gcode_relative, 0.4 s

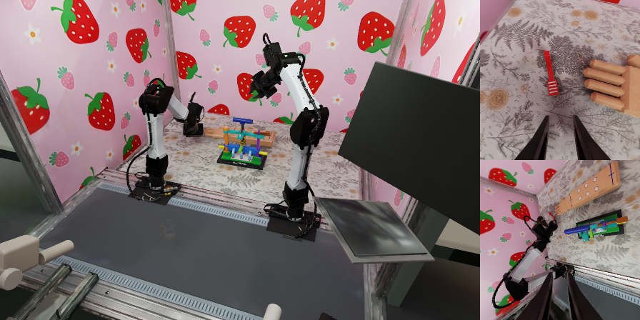R 243 -57 389, 35 60 -71, -17 -71 -68, 22. L 411 313 42, 62 22 -75, 33 -94 0, 35. Camera -871 -350 872, 78 25 -58, 30 -95 0

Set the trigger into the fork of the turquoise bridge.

T1 G91 G1 X-0.4 Y0.1 Z0.1 A-0.1 B-0.1 C-0.1 S22.7
T2 G91 G1 X6.9 Y5.7 Z-4.9 A0.4 B-2.0 C4.7 S33.5
